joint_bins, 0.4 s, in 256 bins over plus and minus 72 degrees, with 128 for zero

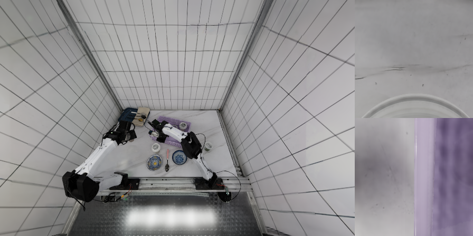R joints 48 130 114 -63 -1 -25, 322 58 72, 11 14 -98, 96 -29 7, 6. L joints -11 69 60 -52 -20 -30, 295 302 182, 51 24 -83, 41 -91 -1, 72. Camera -127 -78 901, 64 0 -77, 0 -100 0

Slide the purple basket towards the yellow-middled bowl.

128 128 128 128 128 128 0 128 128 128 128 128 128 186
